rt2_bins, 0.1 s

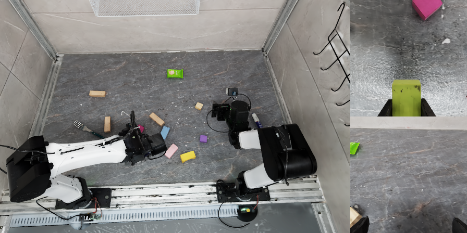R 372 -279 68, 90 3 -44, 3 -100 1, 93. L 151 97 62, 30 12 -95, 26 -97 -4, 29. Camera -108 -29 862, 47 -3 -88, -4 -100 1

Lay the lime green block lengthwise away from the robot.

0 128 128 128 128 128 128 0 127 130 123 129 128 124 204
